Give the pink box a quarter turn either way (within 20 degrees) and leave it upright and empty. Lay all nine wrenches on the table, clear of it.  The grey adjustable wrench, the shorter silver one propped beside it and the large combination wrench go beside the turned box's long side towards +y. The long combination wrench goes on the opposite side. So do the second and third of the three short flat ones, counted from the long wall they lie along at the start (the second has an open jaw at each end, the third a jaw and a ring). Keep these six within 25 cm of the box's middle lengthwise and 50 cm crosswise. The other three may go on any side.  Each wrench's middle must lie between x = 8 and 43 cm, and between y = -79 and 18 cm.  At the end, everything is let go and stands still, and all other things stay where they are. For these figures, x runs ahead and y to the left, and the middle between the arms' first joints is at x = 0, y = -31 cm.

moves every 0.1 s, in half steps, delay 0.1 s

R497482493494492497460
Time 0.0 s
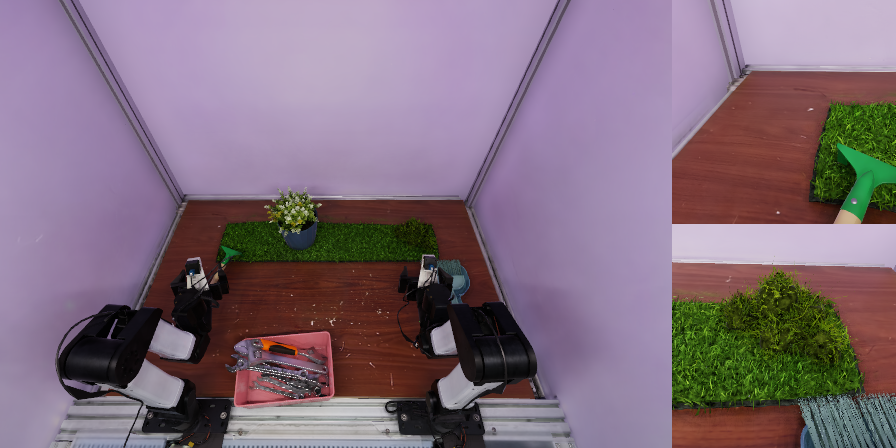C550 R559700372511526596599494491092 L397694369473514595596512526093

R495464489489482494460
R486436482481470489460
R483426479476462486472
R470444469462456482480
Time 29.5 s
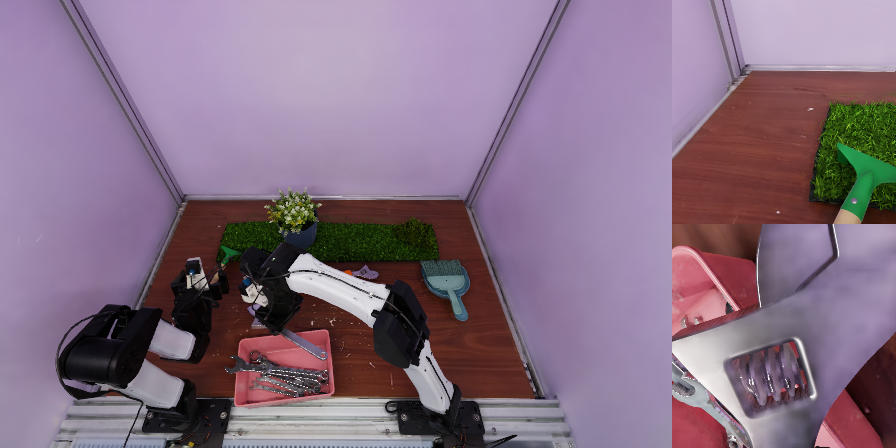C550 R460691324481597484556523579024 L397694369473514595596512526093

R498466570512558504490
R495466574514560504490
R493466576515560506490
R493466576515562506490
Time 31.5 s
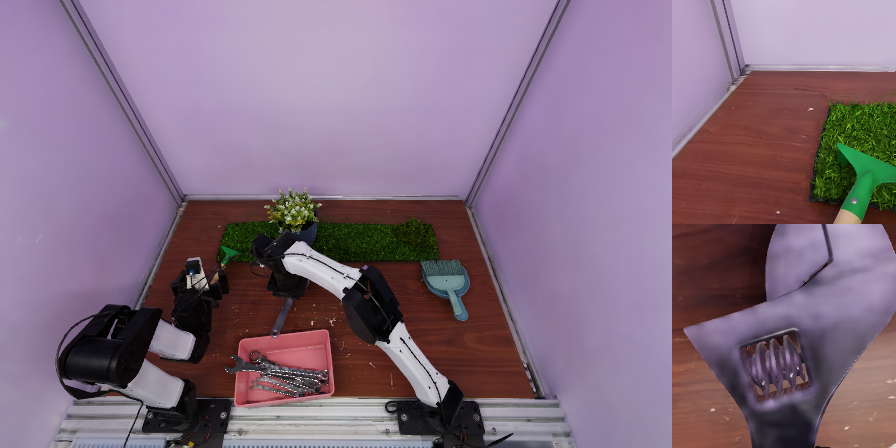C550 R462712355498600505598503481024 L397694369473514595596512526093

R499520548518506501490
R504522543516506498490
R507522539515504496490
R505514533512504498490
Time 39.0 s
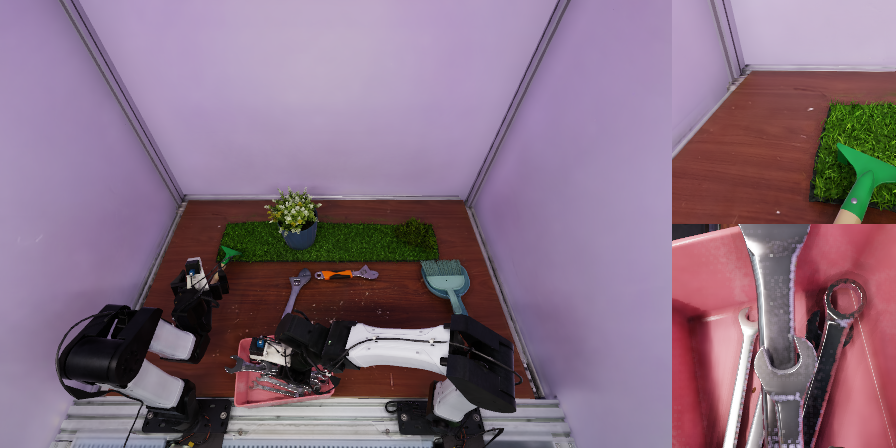C550 R461701302442582501509505599035 L397694369473514595596512526093

hold
hold
hold
R498498502
R500498502
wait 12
R505504505499496494485
R511508508499492490485
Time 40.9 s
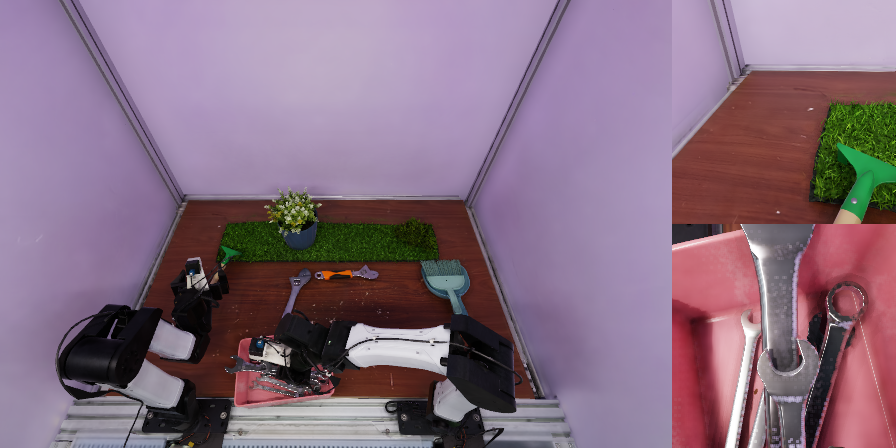C550 R461701302442582501509505600028 L397694369473514595596512526093

R511510506499492490492
R514518504498492488500
R514524502496492485500
R510526501494492485500
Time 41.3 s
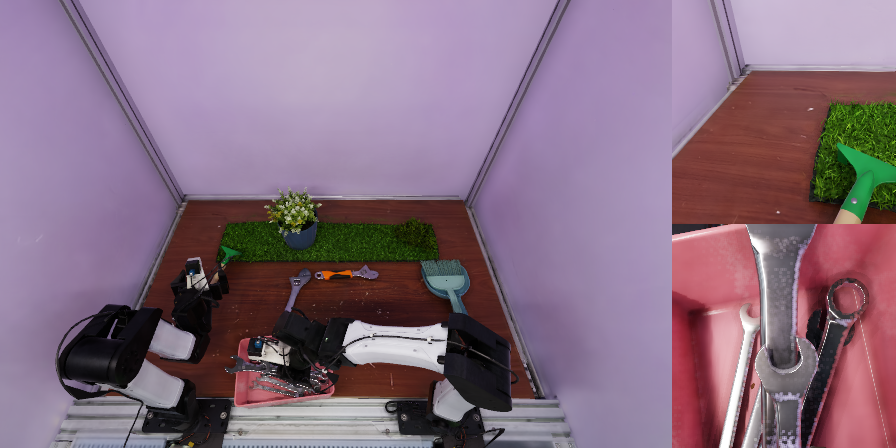C550 R462702303446584500505504600020 L397694369473514595596512526093

R510526501494492485500
R510524501494492487500
R510518499495494491500
R510512499497496493500
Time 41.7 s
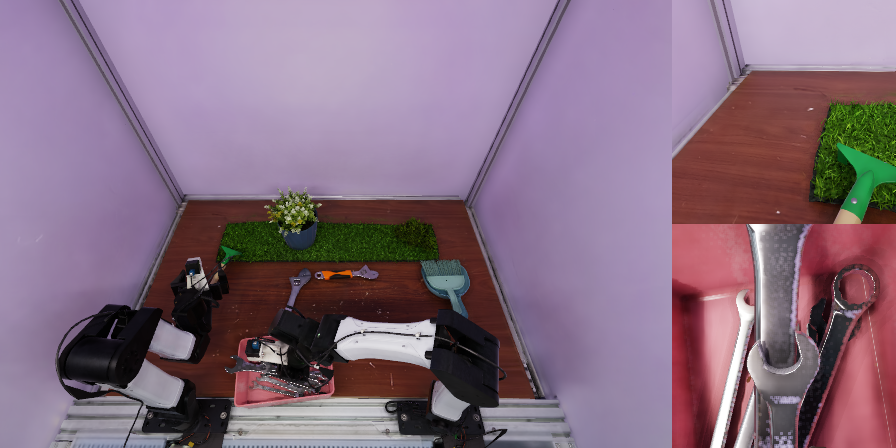C550 R462705303451587497502505600020 L397694369473514595596512526093

R508508499
R508508499
R506506499
R506506499
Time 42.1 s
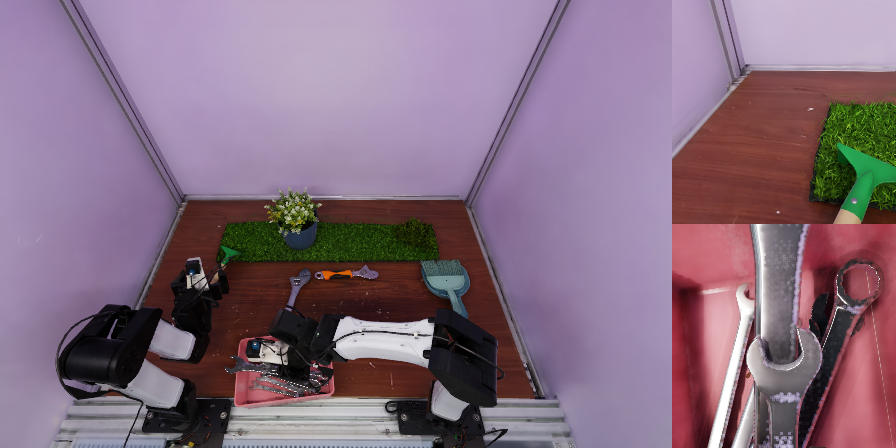C550 R462705303452587497501505600020 L397694369473514595596512526093

R506506499
R504506501
R502504500
hold
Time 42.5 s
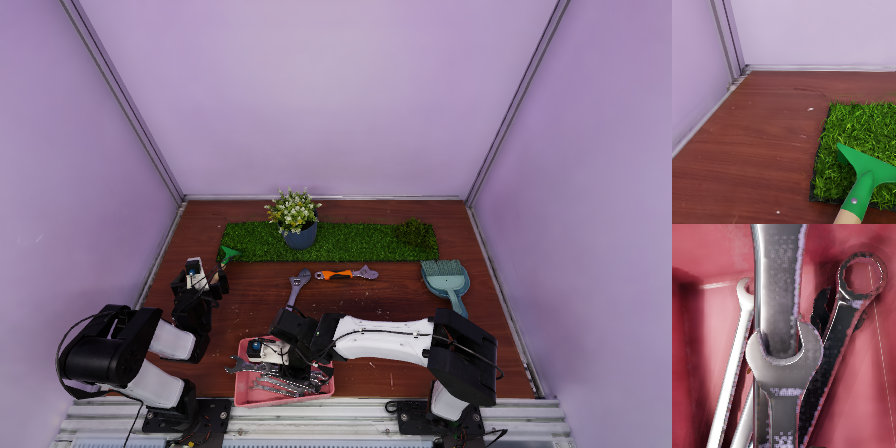C550 R463706303453588496501506600020 L397694369473514595596512526093

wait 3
R498504500
R496508499498500498500
R496512499
R494512501
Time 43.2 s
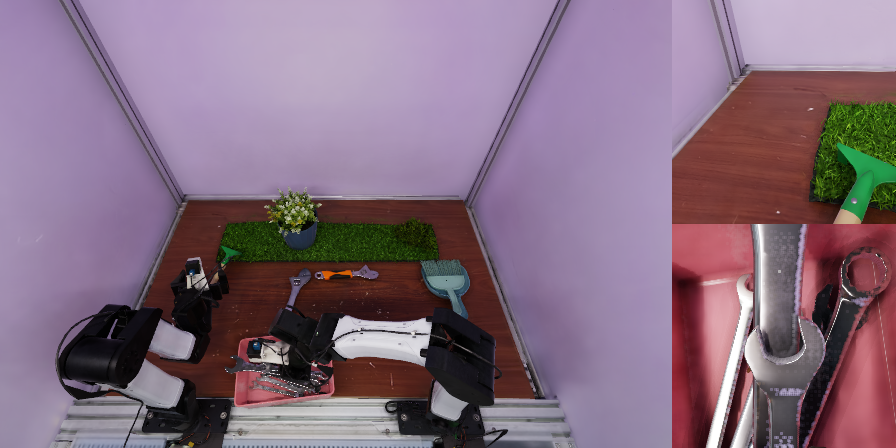C550 R463707303454589495501507600020 L397694369473514595596512526093

R492508501500500498500
R490506501
R488510500500498498500
R500500500500500500500
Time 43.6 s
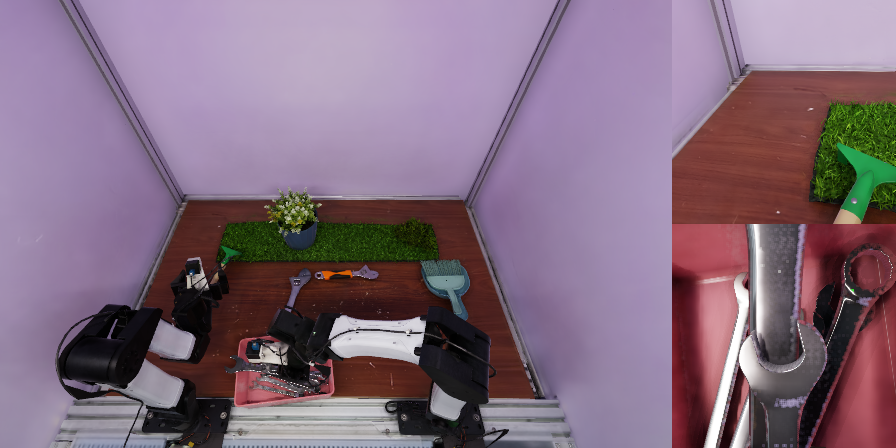C550 R462708303455589494501507600020 L397694369473514595596512526093

R500500500
hold
hold
R502502500500500500481
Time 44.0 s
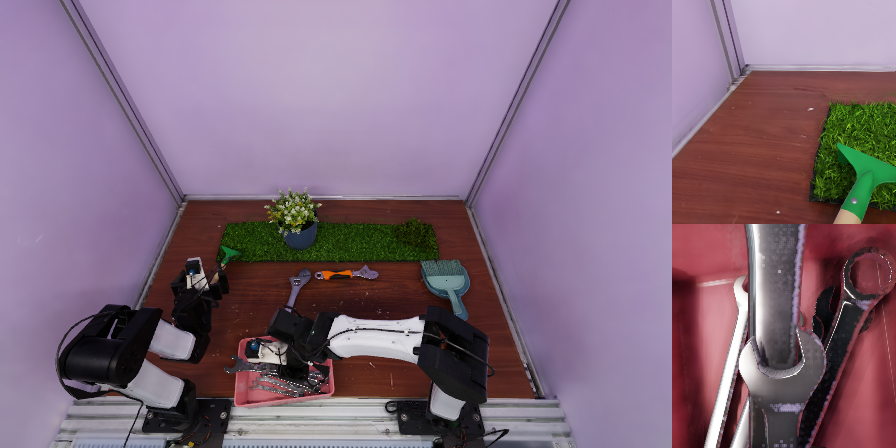C550 R462708303455589494501507600020 L397694369473514595596512526093

R502502500500500500481
R502502500502500500488
R502502500502500500488
R502502500500500500488
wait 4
R498476502
R494452501500500498490
R492422501502500484490
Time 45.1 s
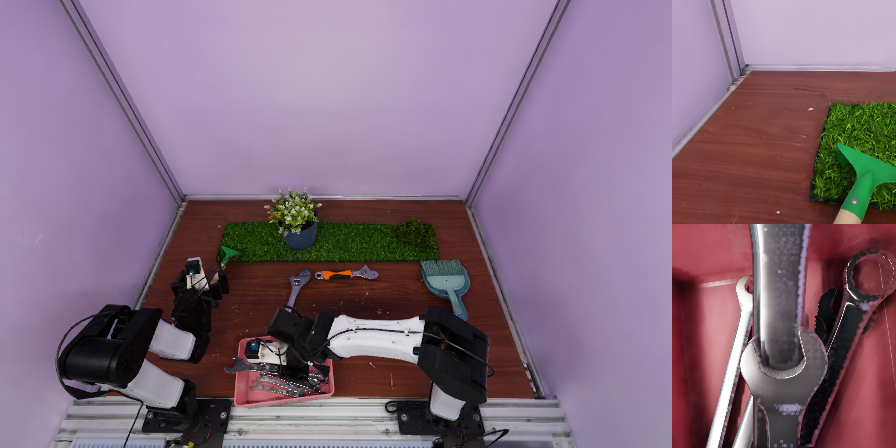C550 R462707303455589493501508600013 L397694369473514595596512526093

R488398500502500470490
R487398504502504458490
R504424503498508445490
R520464515490522446490
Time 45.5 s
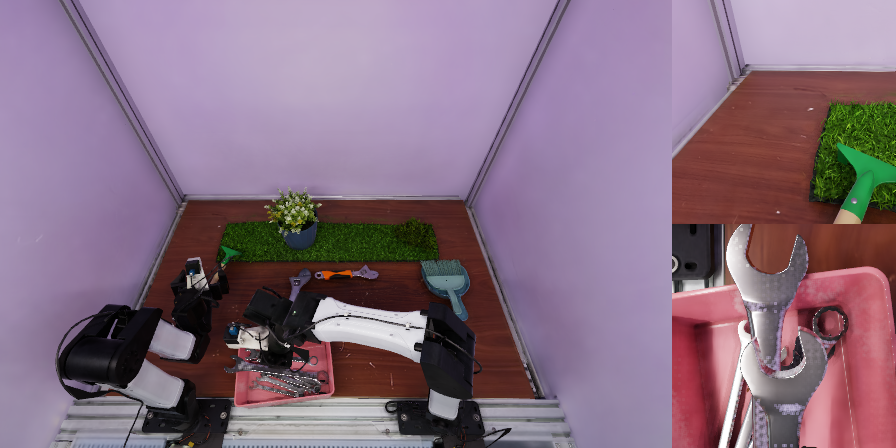C550 R453688307462592496502505600013 L397694369473514595596512526093

R524484530484536453490
R520496543482546471490
R508496556482552485490
R497498562482556497490
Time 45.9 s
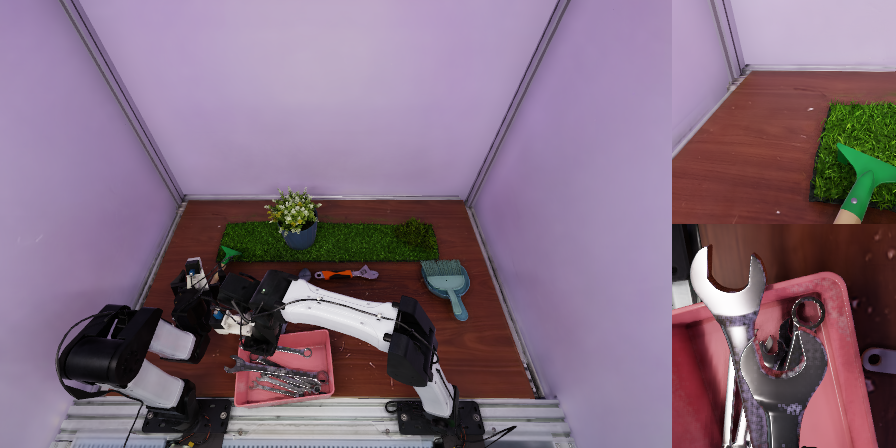C550 R453686313476597495520510598013 L397694369473514595596512526093

R481498560483556506490
R470498556482554514490
R458496555483554518490
R451492560483554522490
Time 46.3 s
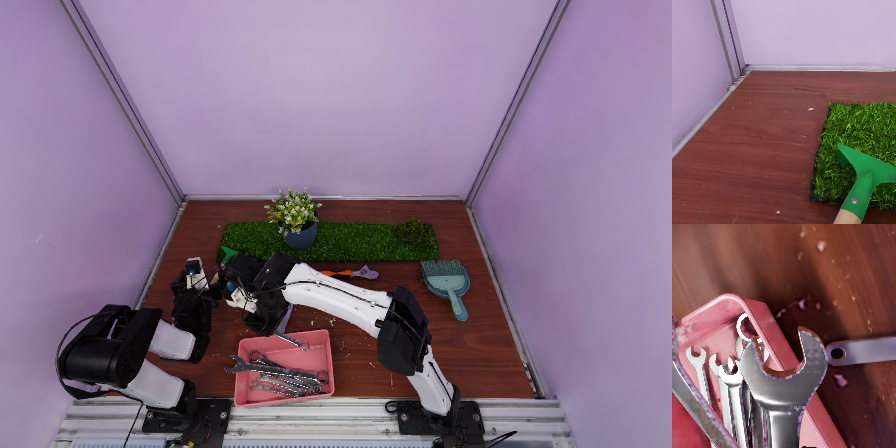C550 R451688324472596496545516588013 L397694369473514595596512526093

R447488563485554522490
R446488565484554524490
R448488565484554524490
R449488563484554524490
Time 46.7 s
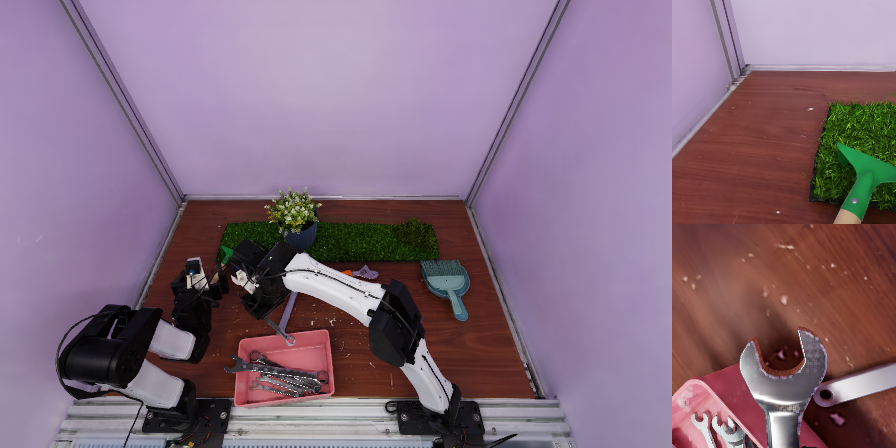C550 R446689334464593499564526572013 L397694369473514595596512526093

R448488565484554524490
R446486567486554524490
R446488569486554524490
R448492569487556522490
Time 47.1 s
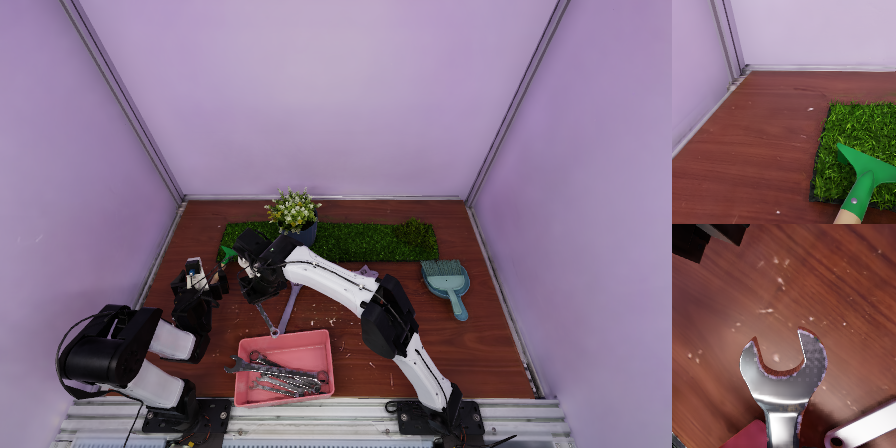C550 R440690344457590504578535552013 L397694369473514595596512526093

R450498570485556522490
R454518566483556518490
R458536565484556514490
R467558546485548508490
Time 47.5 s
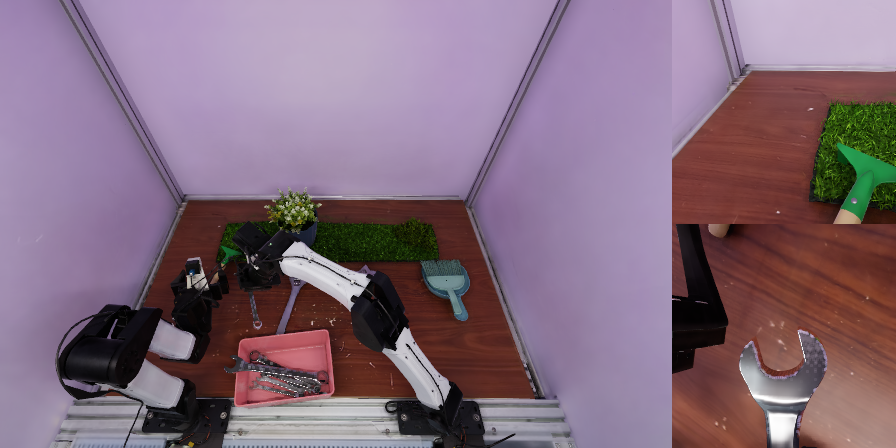C550 R434694353452588508585544528013 L397694369473514595596512526093

R475570531486538502490
R483574520488532498490
R488556514492522497490
R492558511494518497490
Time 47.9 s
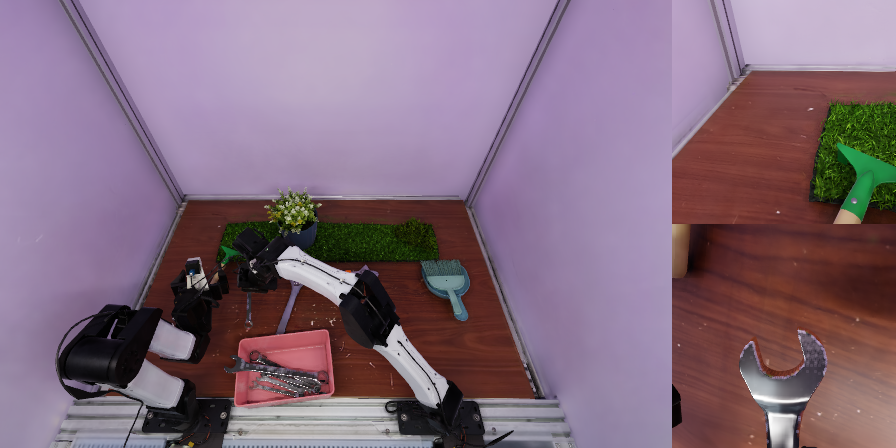C550 R432705356455589509589544512013 L397694369473514595596512526093

R493554509496512497490
R493552507498510500490
R493548507500508500490
R493542507500508500490
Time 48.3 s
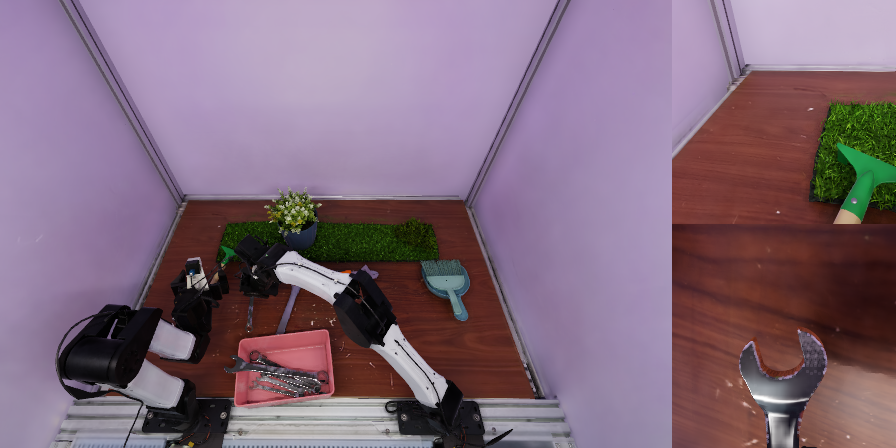C550 R433712356457590508590543507013 L397694369473514595596512526093

R491534509502506500490
R491528509502506500490
R493528507
R495530505
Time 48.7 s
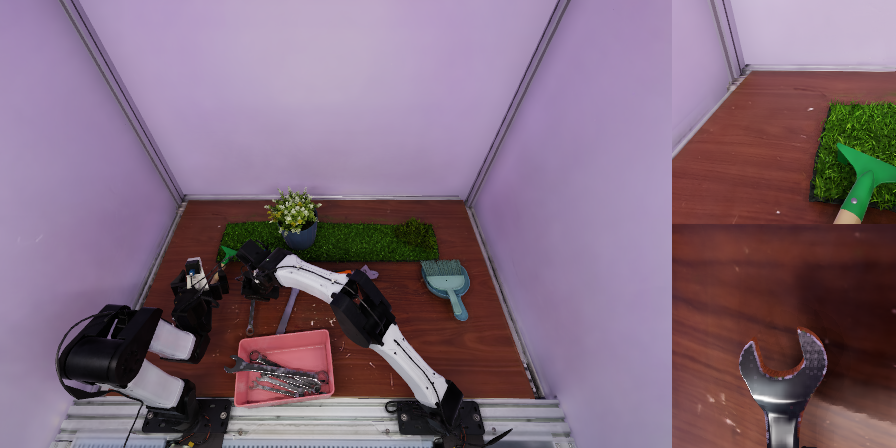C550 R432715356456589508590543507013 L397694369473514595596512526093

R495532505
R495532505
R495526505
R495518505
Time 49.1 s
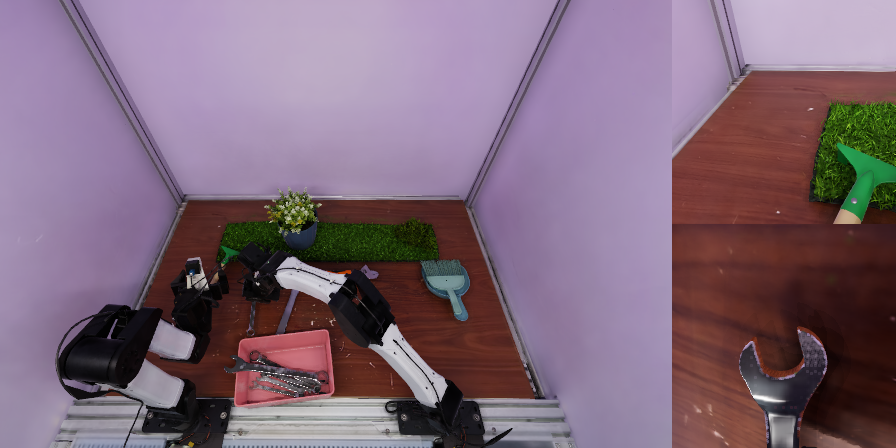C550 R432719356456590508590543506013 L397694369473514595596512526093

R495514505
R495510505
R495512503
R497512504
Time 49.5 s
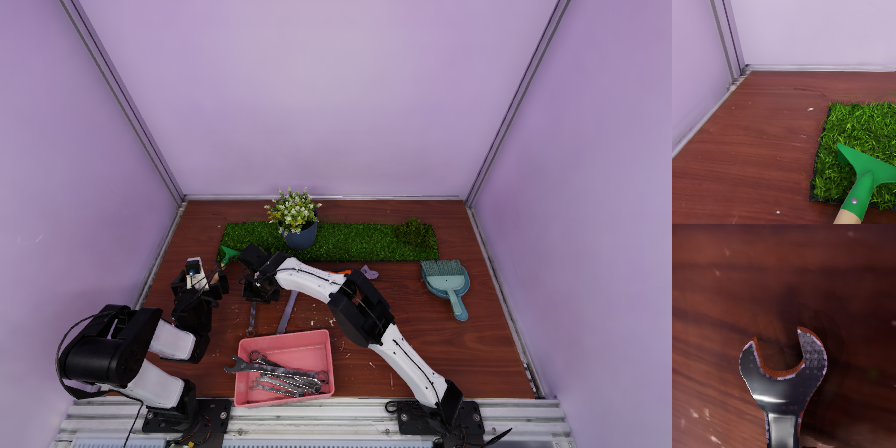C550 R432719357456589509590543506013 L397694369473514595596512526093

R497510504
R496504501
R496500501
R496494501
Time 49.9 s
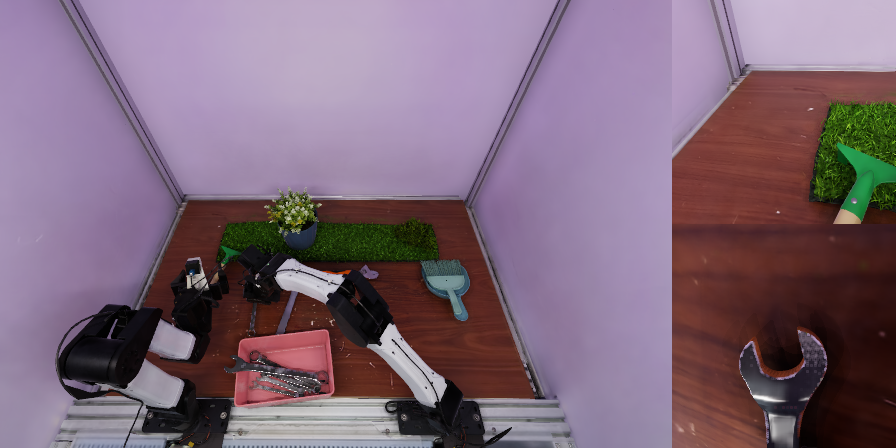C550 R433721357458590510591542504013 L397694369473514595596512526093

R496494501
R496494501
R498494502
R498494502
R498496502
R498494500
R498496500
hold
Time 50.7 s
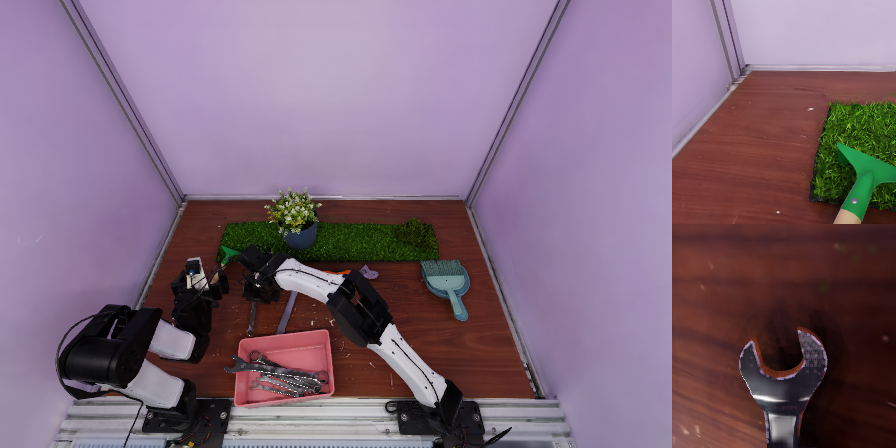C550 R432720358457590510590543504013 L397694369473514595596512526093

hold
R500498500500500500522
R500498500500500500522
R500498500500500500518
hold
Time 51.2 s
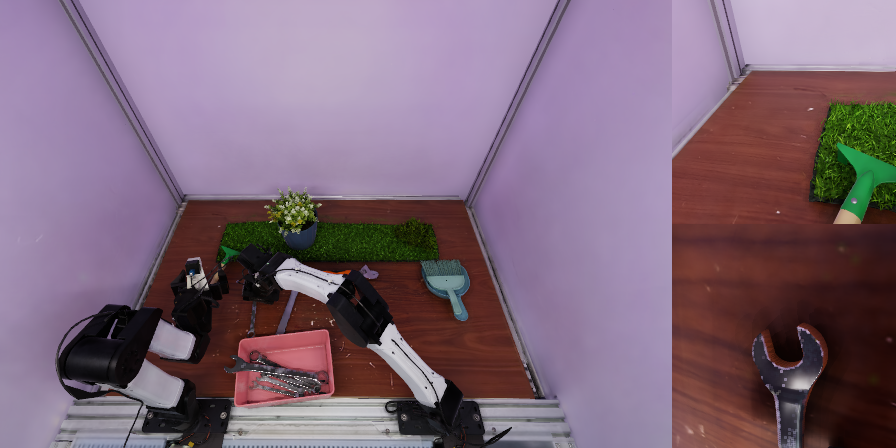C550 R432720358457590510590543505034 L397694369473514595596512526093

R502504498
R502504498
R515478494500498500500
R530452488
R543432470508484499500
R547404452516470502500
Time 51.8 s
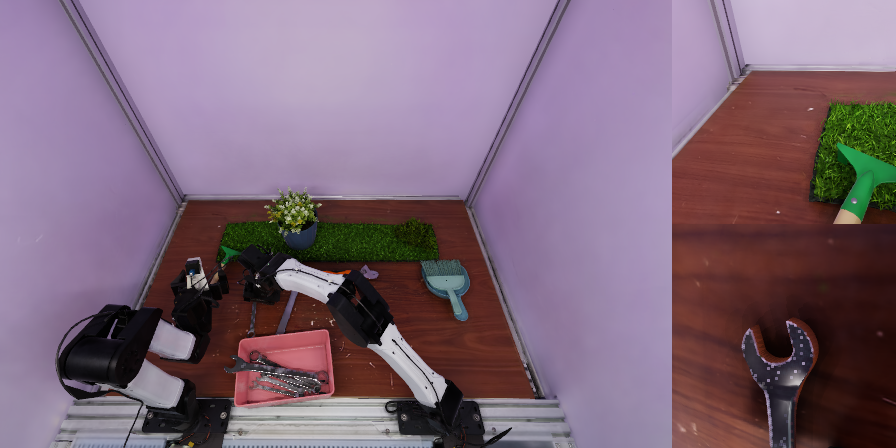C550 R435720356458590509591541505034 L397694369473514595596512526093

R542396445523458505500
R532402446529450508500
R526420445529448508500
R523436439529446506500
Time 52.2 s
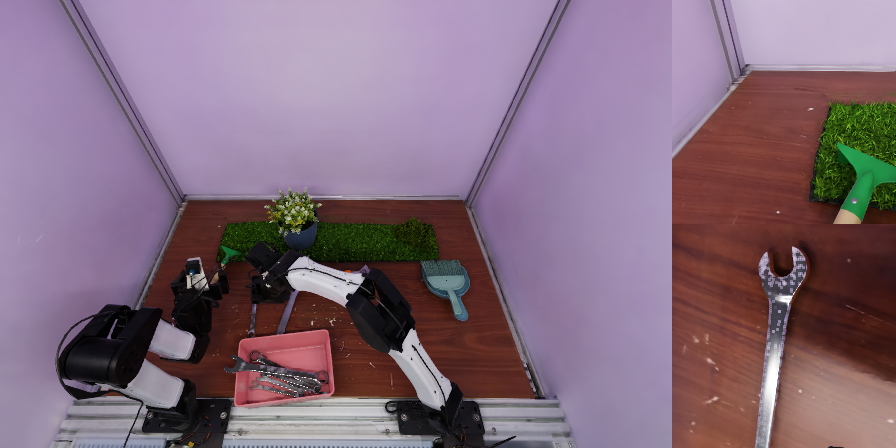C550 R442707350455589511588541526034 L397694369473514595596512526093

R521440436529444506500
R521434436529444506500
R521430436529444508500
R523430435529444508500
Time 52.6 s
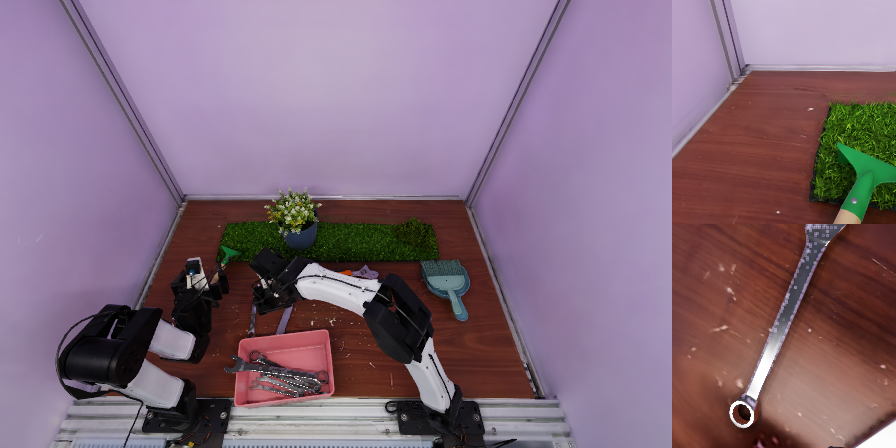C550 R446701341453588510578536551034 L397694369473514595596512526093

R526438431529444508500
R529446427527444508500
R531454424527442508500
R531460422527442508500
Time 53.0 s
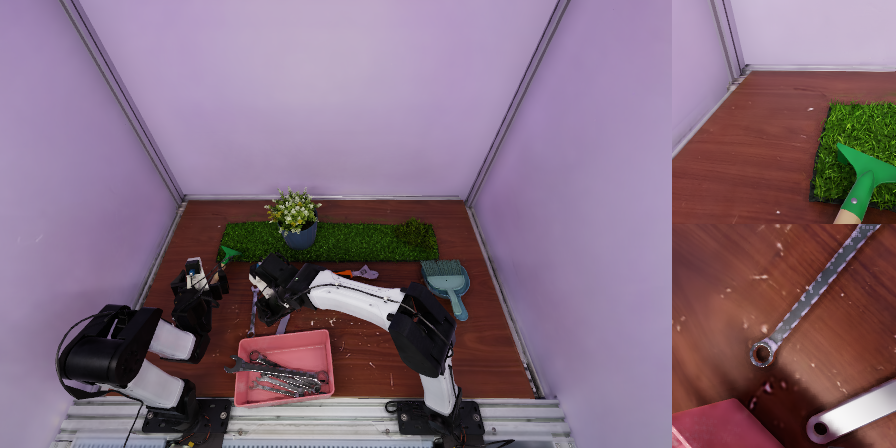C550 R451694332449586509563529572034 L397694369473514595596512526093

R534464418527444508500
R534468414527444508500
R537474410527444508500
R539480411527444508500
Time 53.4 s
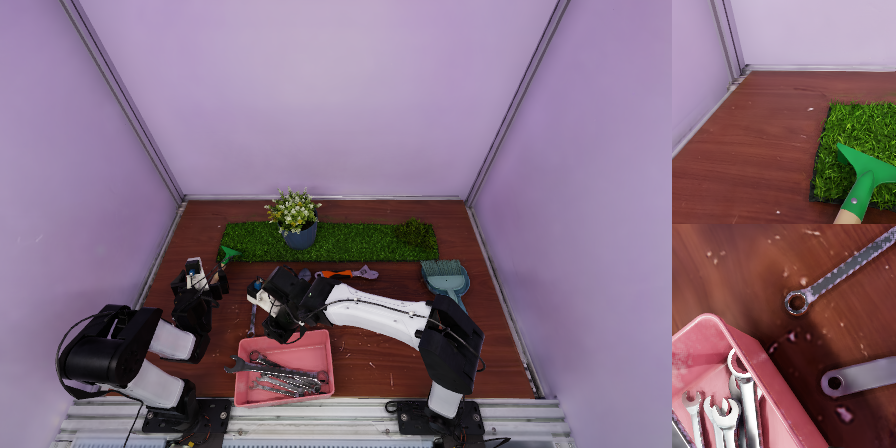C550 R457691320447585506542520589034 L397694369473514595596512526093

R537492412527444510500
R532502418525448510500
R521502438519460509500
R506512458515470508500
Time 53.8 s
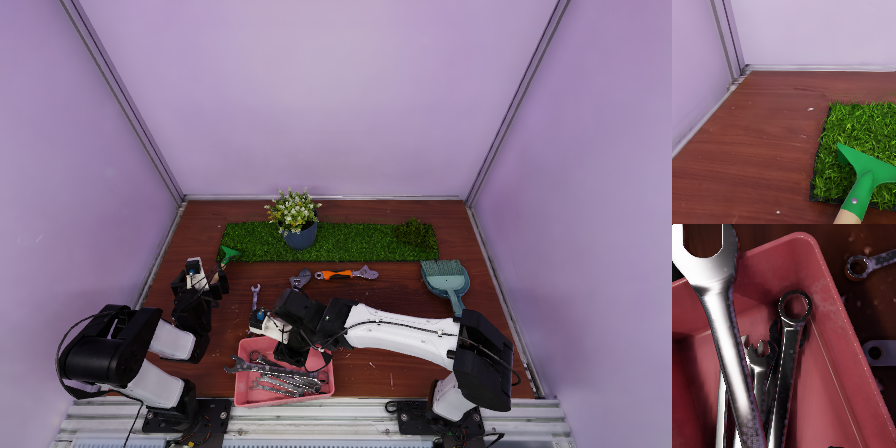C550 R463693307446584502519510598034 L397694369473514595596512526093

R495518475511480508500
R493524479507484507500
R492522483507488507500
R494522485505490507500
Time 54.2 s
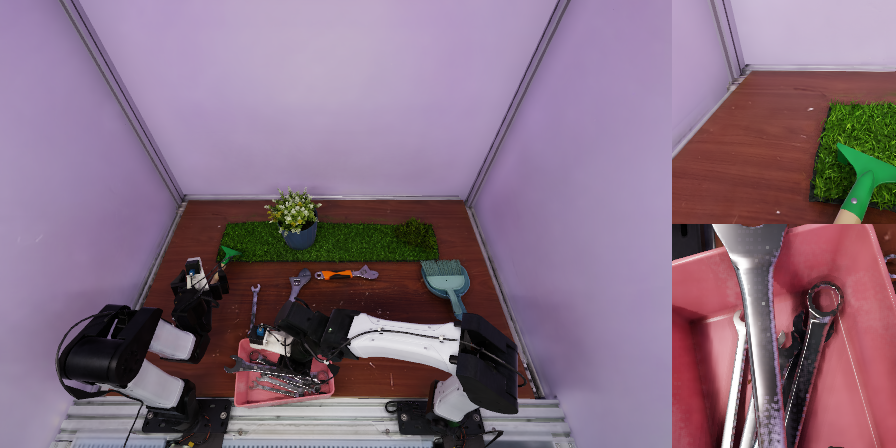C550 R462696305444583501512507599034 L397694369473514595596512526093

R496524487503492505500
R498524488504492503500
R498524488504492501500
R498526488504492501500
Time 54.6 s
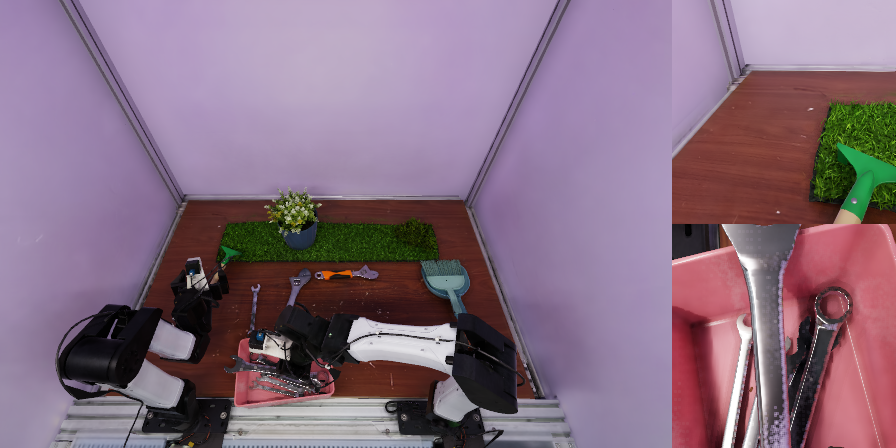C550 R461698304442582501509506599034 L397694369473514595596512526093

R500526488502494500500
R501522490
R503516492
R503512492
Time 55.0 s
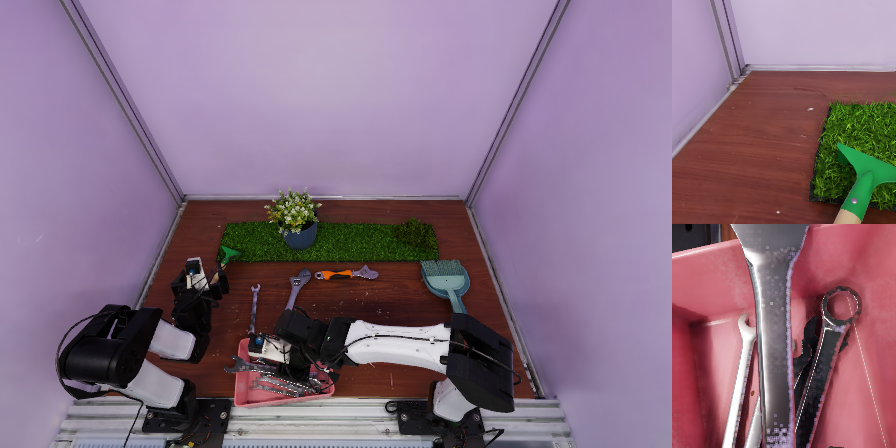C550 R461700303442581501508505600034 L397694369473514595596512526093

R505510493
R507512491
R507512491
R505510493
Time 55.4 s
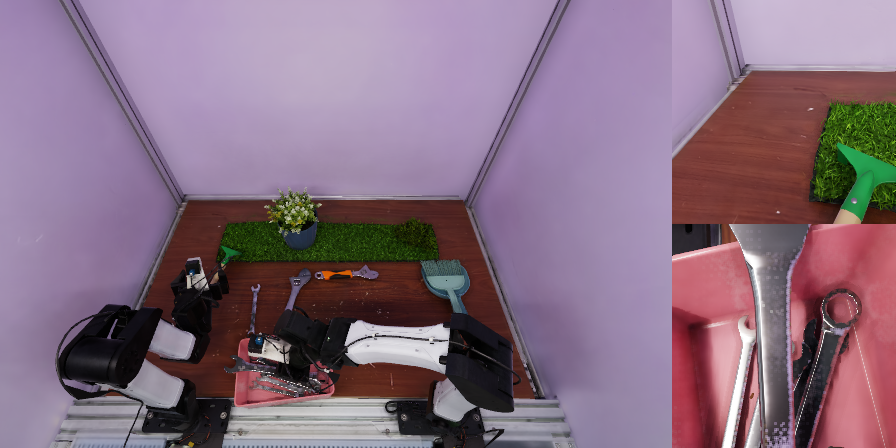C550 R461701303442582500508505600034 L397694369473514595596512526093

R503502494
hold
hold
hold
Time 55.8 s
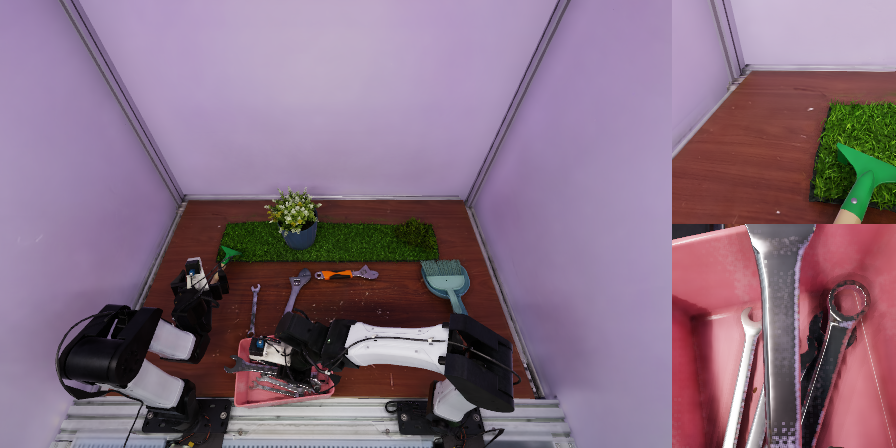C550 R461702302443582500507505600034 L397694369473514595596512526093

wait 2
R490510499500498498500
R484520498501496494500
R478528499499494492500
R480524501499496494500
R477510505500498498500
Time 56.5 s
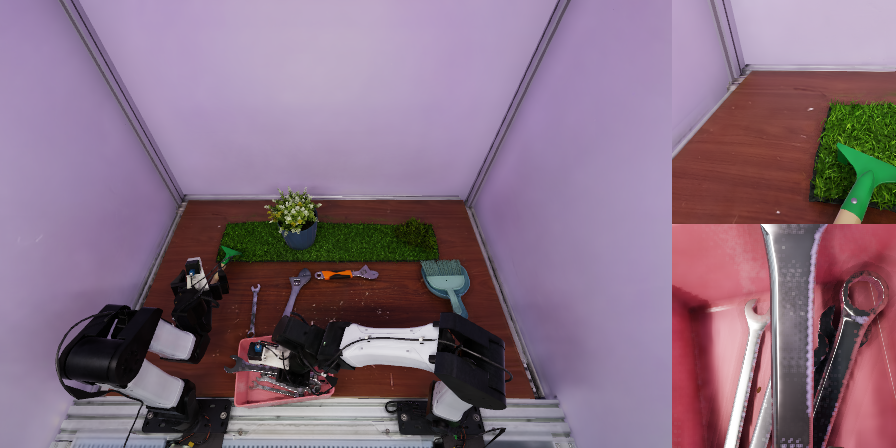C550 R461707301446584498505505600034 L397694369473514595596512526093

R477502505500498500500
R473502504
R475502505
R477504503500498498500
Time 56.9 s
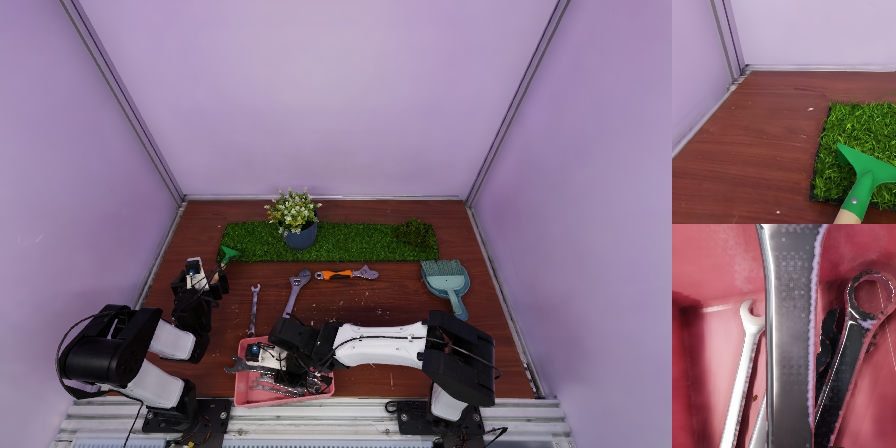C550 R459709302447585497504506600034 L397694369473514595596512526093

R477504503
R477502503
R483502504
R485498504
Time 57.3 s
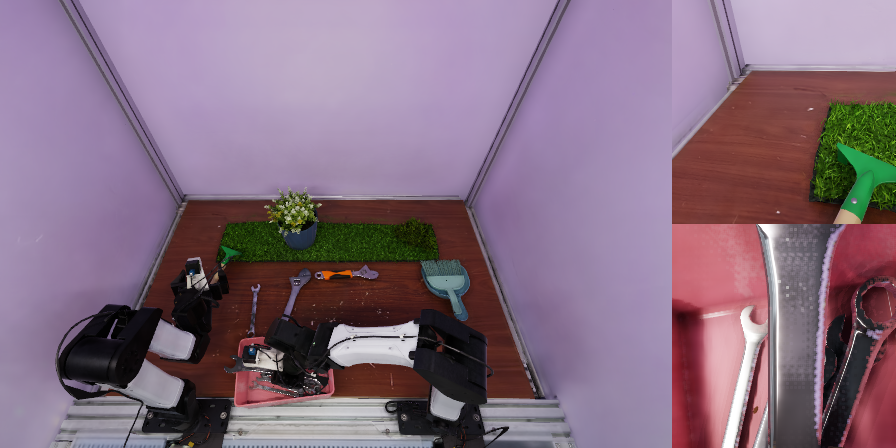C550 R458710301448586497503506600034 L397694369473514595596512526093

R485494506
R485494506
R485494506
R487494506
R489496505
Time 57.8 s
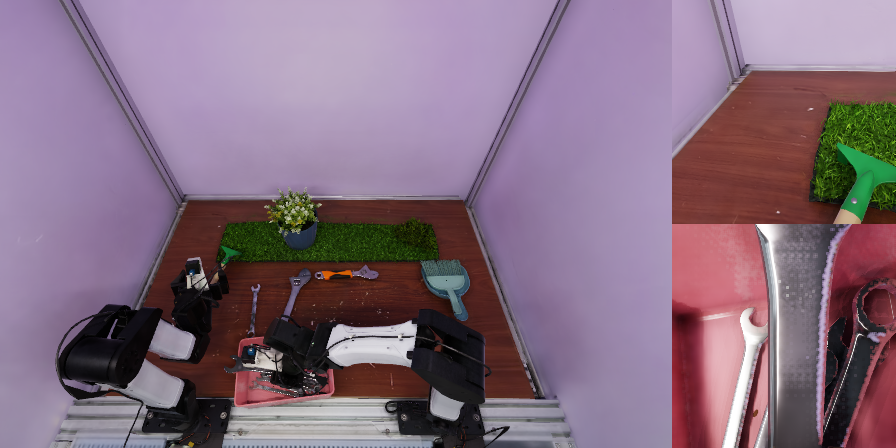C550 R457710302448585497503506600034 L397694369473514595596512526093

R495498503
hold
hold
hold
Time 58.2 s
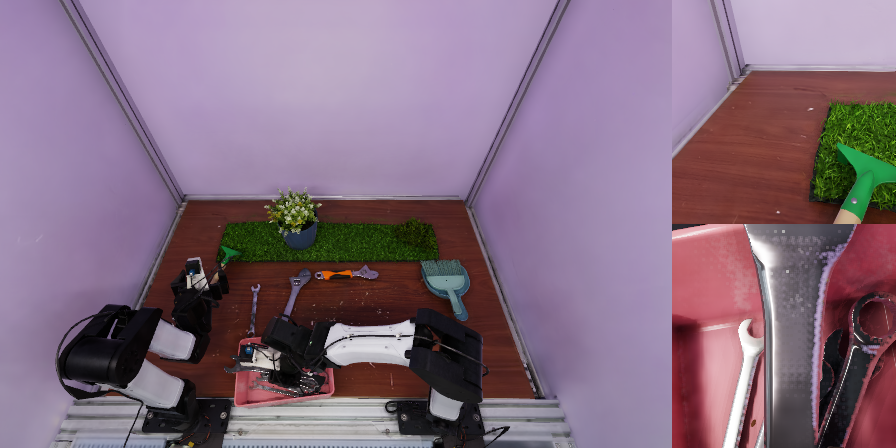C550 R456709302448585497503505600034 L397694369473514595596512526093

R502500500498500498466
R500500500498500498466
R502502498498500498483
R502502498498500498483
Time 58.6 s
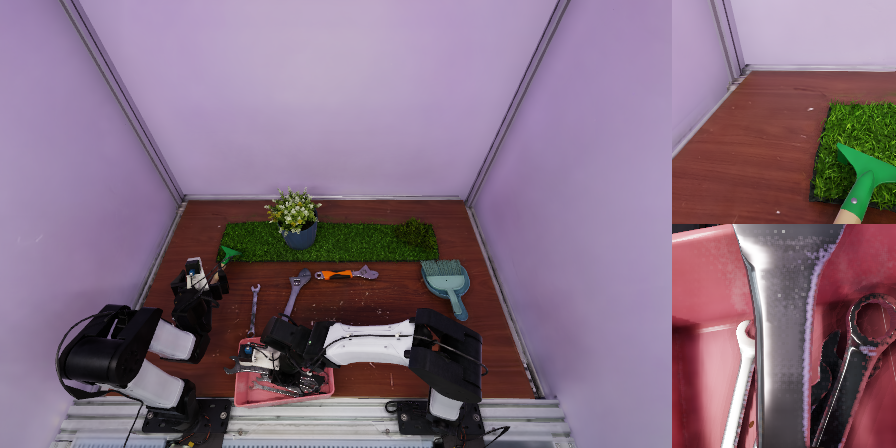C550 R456709302448585497503505600019 L397694369473514595596512526093

R504502499498500498483
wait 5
R498476498
R496450499
R492422499498500484490
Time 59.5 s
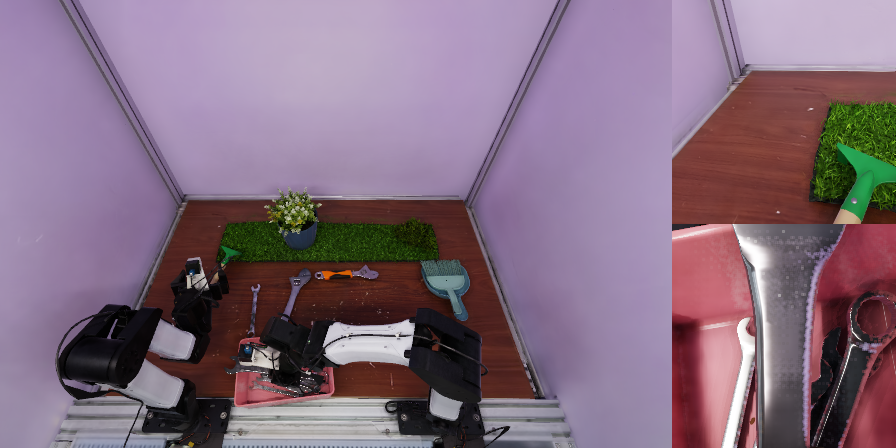C550 R456708302450587497504506600019 L397694369473514595596512526093

R488400500500502474490
R488402510499510465490
R508426517496516457490
R534466533492532458490
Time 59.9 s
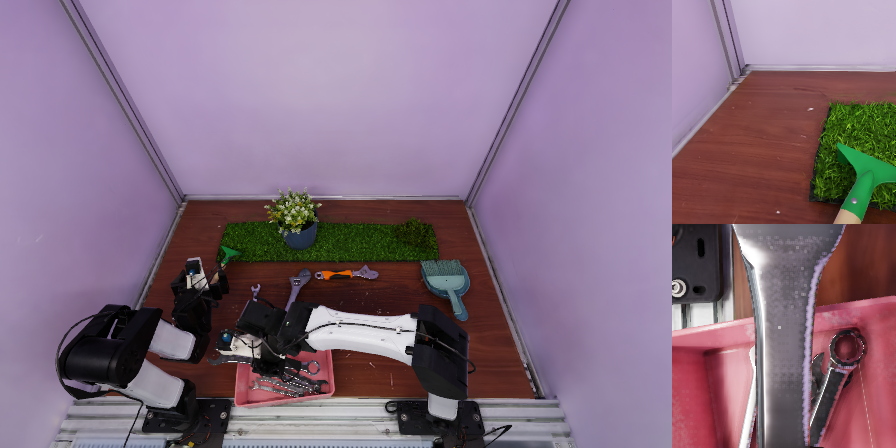C550 R449690304459591497506506600019 L397694369473514595596512526093

R548490547489544464490
R550500560489554476490
R538494574492560489490
R521488578494562499490
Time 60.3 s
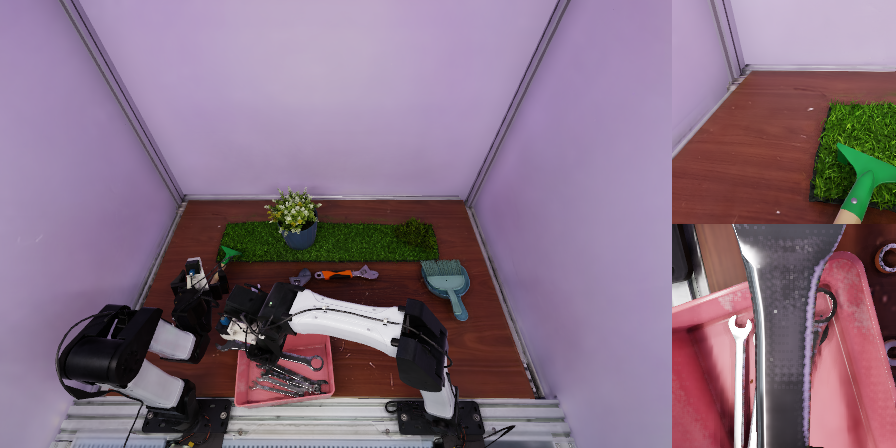C550 R455691311474597498527510596019 L397694369473514595596512526093

R511486576495562505490
R501486577497560510490
R497486578497560510490
R488486583498560512490
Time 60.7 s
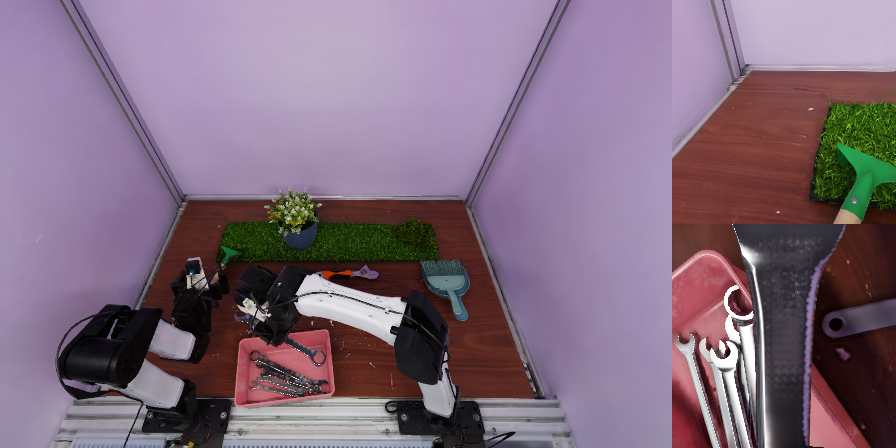C550 R458691321475597501553513584019 L397694369473514595596512526093

R484484585500562514490
R480484586500562516490
R475484587501562518490
R469484591503562519490
